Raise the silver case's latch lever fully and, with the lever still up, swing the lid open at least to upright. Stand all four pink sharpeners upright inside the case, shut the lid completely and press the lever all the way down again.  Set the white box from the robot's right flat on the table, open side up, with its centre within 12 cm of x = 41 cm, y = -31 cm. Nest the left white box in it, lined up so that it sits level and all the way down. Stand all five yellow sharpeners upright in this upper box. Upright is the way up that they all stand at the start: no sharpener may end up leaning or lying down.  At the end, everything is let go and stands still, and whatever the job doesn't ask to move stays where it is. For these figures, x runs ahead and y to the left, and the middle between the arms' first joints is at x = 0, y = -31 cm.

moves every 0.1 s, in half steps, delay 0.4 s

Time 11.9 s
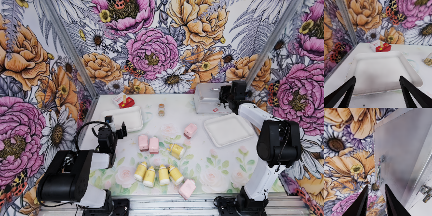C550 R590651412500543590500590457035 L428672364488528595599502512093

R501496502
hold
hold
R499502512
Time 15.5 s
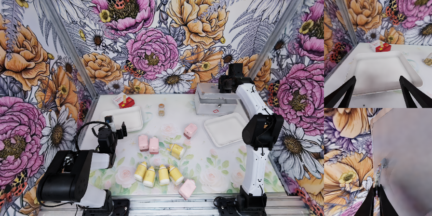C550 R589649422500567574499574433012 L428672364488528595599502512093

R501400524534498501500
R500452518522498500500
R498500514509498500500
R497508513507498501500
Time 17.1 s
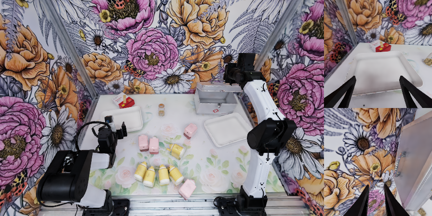C550 R589622419501548588499588452032 L428672364488528595599502512093

R488626468487500502500
R487644442485502501500
R488634430492502502500
R484638414496502502500
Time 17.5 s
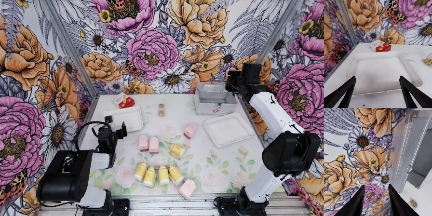C550 R588621406500541591500591459049 L428672364488528595599502512093

R488628432492502502500
R489642465496502500524
R488662490497502499524
R490672494487502500514
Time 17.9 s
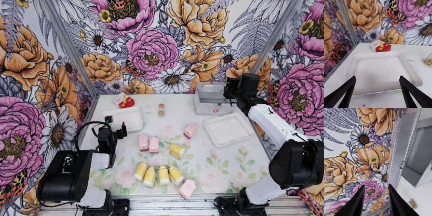C550 R585626397499532595500595468050 L428672364488528595599502512093

R494658496478502500500
R498638496473502500500
R496654487484502499500
R494670483477502498500
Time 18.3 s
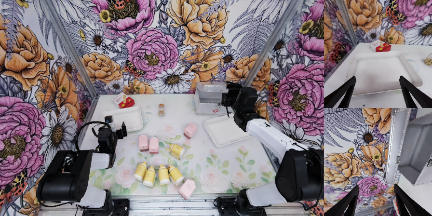C550 R583630392499518598500598482073 L428672364488528595599502512093

R495680485468502498500
R498658492463502498500
R495658485479502499500
R494666483475500499500
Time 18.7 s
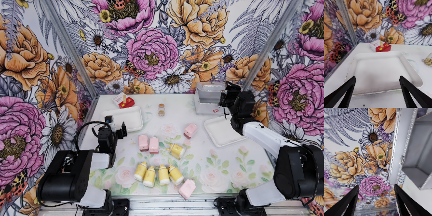C550 R582630392499507600499600493074 L428672364488528595599502512093

R495676485468500498500
R499658489462500496500
R496654488474500497500
R496662488470500497500
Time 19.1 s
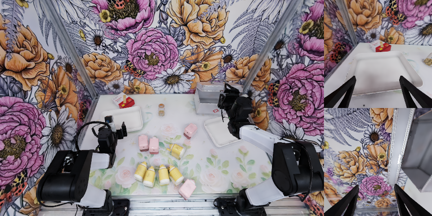C550 R581632391499500600499600500074 L428672364488528595599502512093

R496672488462500496500
R497662490458500496500
R498646487460500496500
R499652489458500496500
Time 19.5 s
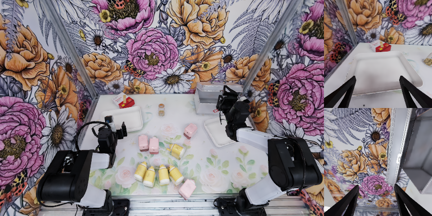C550 R581634391499493600498600507074 L428672364488528595599502512093

R499656489455500496500
R499648489458500496500
R496628491476500496500
R496588509490500498500
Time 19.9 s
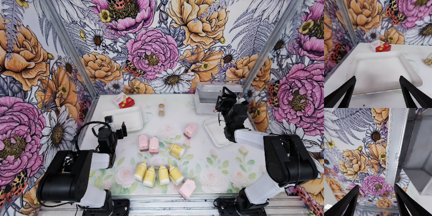C550 R580636391499491600498600509074 L428672364488528595599502512093

R495548525502500499500
R499506530511502499500
R499474534516502501500
R500466531513500500500
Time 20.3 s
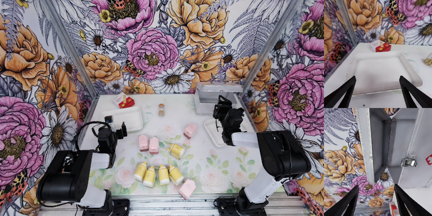C550 R580655390499506600499600494074 L428672364488528595599502512093

R501476529509500500500
R501488524
R501498524
R503500523
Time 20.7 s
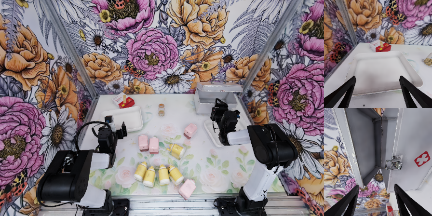C550 R579661394499507600500600493074 L428672364488528595599502512093

R503498523
R502498517
R502500513
R504502507
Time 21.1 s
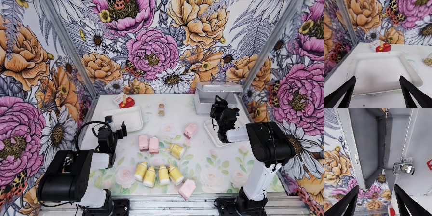C550 R579659397500504600499600496074 L428672364488528595599502512093

R504502507
R504502507
R503502505
R501502506
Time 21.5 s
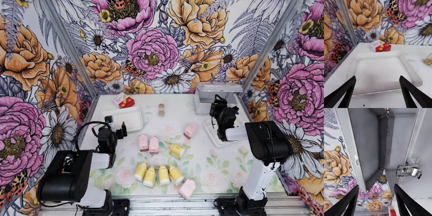C550 R579658399500503600499600497074 L428672364488528595599502512093

R499504503
R498504501
hold
hold
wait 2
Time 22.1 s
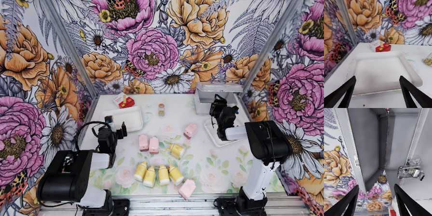C550 R579659400500503600499600497074 L428672364488528595599502512093

R503488514
R504476530
R506462544502502499500
R510460547
R513468543
R514476542496504500500
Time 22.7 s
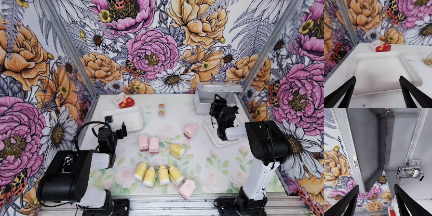C550 R579658401499504600500600496074 L428672364488528595599502512093

R511490530494502501500
R507500519494502501500
R507460501504500500474
R507412492519500502474
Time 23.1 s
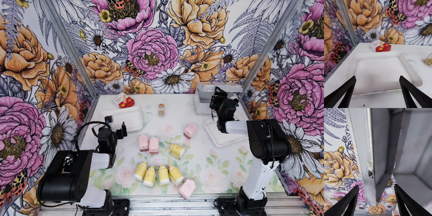C550 R579650408500500600500600500074 L428672364488528595599502512093

R507386505532500502474
R507366519546500502488
R507368528547500501486
R507376532550500502491
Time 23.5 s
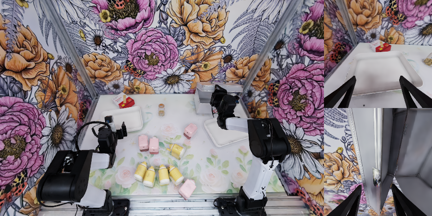C550 R579648411501502600500600498056 L428672364488528595599502512093

R505380533550500502489
R506380530550500502493
R506384530550500502491
R506386530550500502494
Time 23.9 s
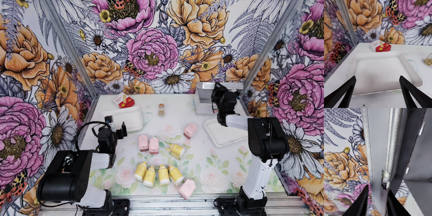C550 R579641415500494600500600506032 L428672364488528595599502512093

R506390530548500503490
R508394530547500501493
R507432519541500502485
R506468508537500502488
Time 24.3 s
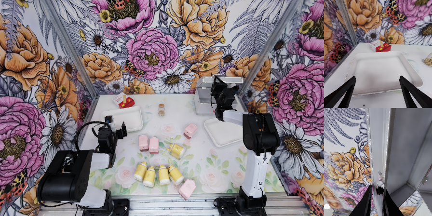C550 R580635424501482598501598518020 L428672364488528595599502512093

R507486496530500501494
R507478505507500501500
R509460518489500501500
R510460533476500501500
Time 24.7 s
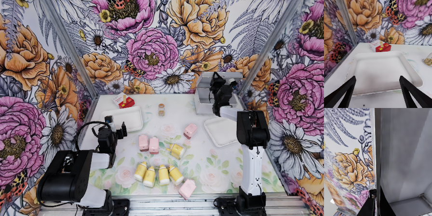C550 R579632431500470595501595530005 L428672364488528595599502512093

R509460540468500503498
R510484542463500503498
R508506538463500503498
R508520534467500501498
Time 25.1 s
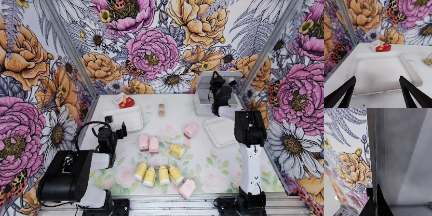C550 R579631434500468595501595532003 L428672364488528595599502512093

R508524525474500502498
R508524530472500503498
R510524533471500501498
R509524531472500503498
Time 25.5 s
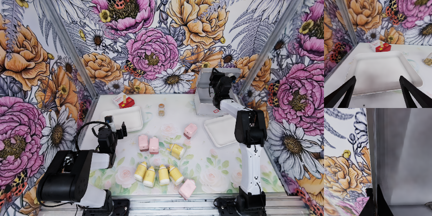C550 R580631440501484599501599516003 L428672364488528595599502512093

R508522525474500502498
R509522522476500501498
R509520522479500502498
R510518520480500501498
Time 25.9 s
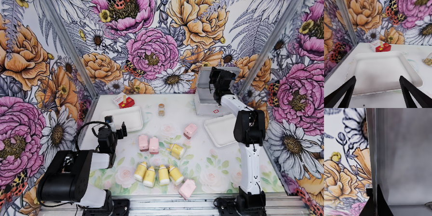C550 R580631445501496600501600504003 L428672364488528595599502512093

R509516513485500501498
R508508507492500502498
R509500504498500501498
R509500504
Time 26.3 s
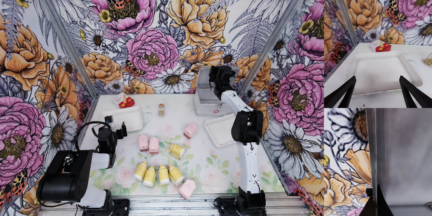C550 R580632448501506600500600494003 L428672364488528595599502512093

R509500504
R508500503
R508500503
R508500503
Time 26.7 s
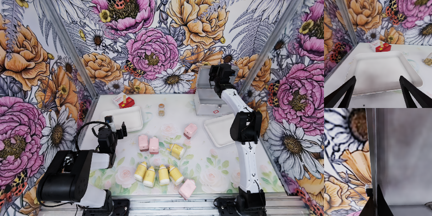C550 R580633449501510600500600490003 L428672364488528595599502512093

R508500503
R508500503
R508498503
R508500503
R507500501
R507498501
R507500501
R507500501501502502529
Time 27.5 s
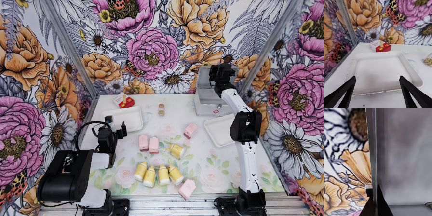C550 R580633450500510600500600490003 L428672364488528595599502512093

R505498502501502502529
R504500500501502502520
R490498498
R481494498
R483496497
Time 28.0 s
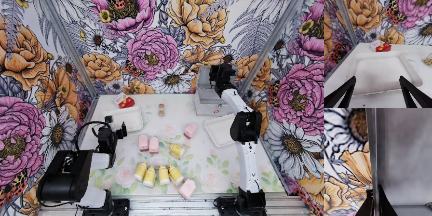C550 R581633450500509600500600491020 L428672364488528595599502512093

R490474462504500500500
R491452428509500500500
R488446401510498497500
R487434393511496495500
R488436423513498496500
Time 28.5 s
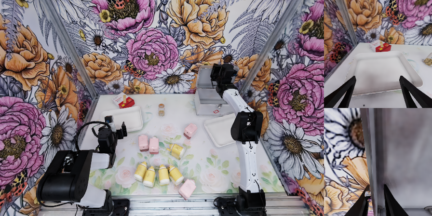C550 R583634450501509600500600491030 L428672364488528595599502512093

R486442427514492488540
R481450422513488482540
R479458419511486481540
R475450414513482476523
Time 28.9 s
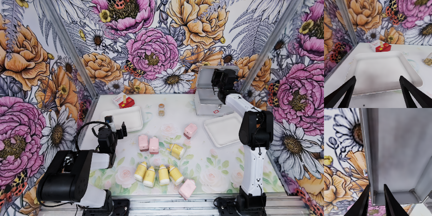C550 R582635437500511599500599489031 L428672364488528595599502512093

R469446411515478472514
R468454409514478470500
R465458408513476469500
R464462406513474467500
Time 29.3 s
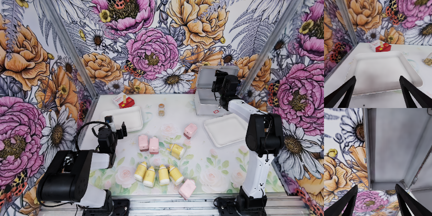C550 R581637428498512599505599488078 L428672364488528595599502512093

R463468409513474467500
R464472406511474468500
R463476404510474466500
R464482406508474467500
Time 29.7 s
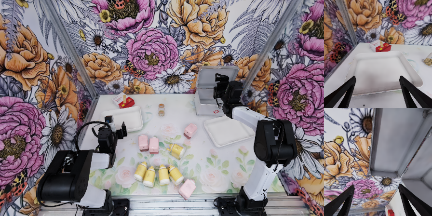C550 R578636415489511599519598491092 L428672364488528595599502512093

R464488406506474468500
R464496406504474467500
R464508406502474468500
R464510402499472467500
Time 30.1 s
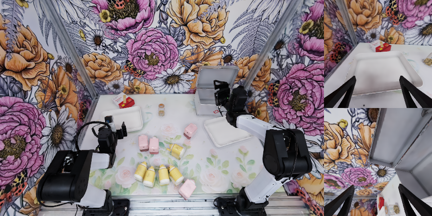C550 R574637401480513597533594494092 L428672364488528595599502512093

R463512400499472467500
R466512405499474467500
R465514403501472466500
R467520402499472467500
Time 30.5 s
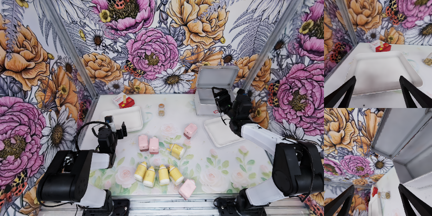C550 R570638389471515594546589500092 L428672364488528595599502512093

R470524403497474468500
R469524402497474468500
R468526400497472468500
R470530403497474468500
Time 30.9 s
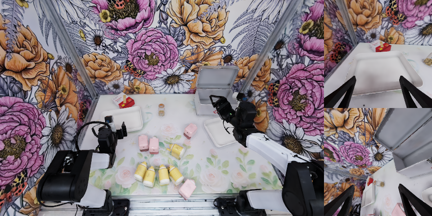C550 R566639376463520591558582506092 L428672364488528595599502512093

R471534401495474467500
R470536399495474467500
R474538403493474468500
R475542401493474468500
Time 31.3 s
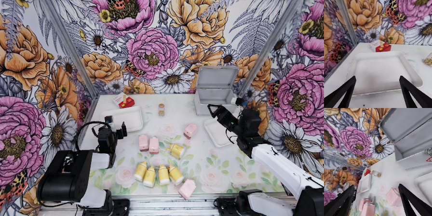C550 R562640362456524586567573514092 L428672364488528595599502512093

R477546400492474466500
R478550402491476469500
R479548401490476467500
R481552400489478465500
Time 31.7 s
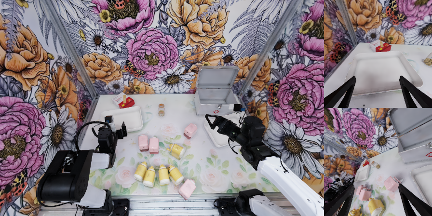C550 R558641350450530581575562523092 L428672364488528595599502512093

R484552405490480467500
R488540405494482465500
R492528408496484466500
R496520415497486468500
